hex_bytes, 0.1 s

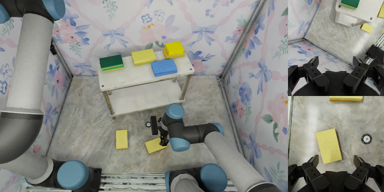R 70 941 377, -18 98 0, -10 -2 99, 85. L -417 507 620, 0 100 0, 50 0 -87, 85. Camera 1034, -2 82 57, 100 2 0

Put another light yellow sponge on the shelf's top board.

81C7C684B82277D74700A800800800800800800012
